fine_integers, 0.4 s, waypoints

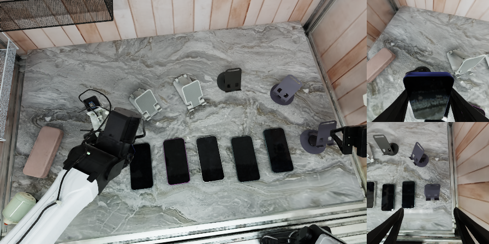R 264 -440 201, 51 2 -86, -2 -100 -3, 93. L 375 185 142, 62 27 -74, 35 -94 -5, 71. Camera 151 2 771, 33 -4 -94, -13 -99 -1
26448,-43981,20135,-30034,433,-8213,9302,37547,18501,14247,-27411,-4686,-10426,7118

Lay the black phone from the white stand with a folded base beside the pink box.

26422,-43976,20110,-30034,434,-8193,9340,29864,26266,9429,-31012,1181,-4275,4608
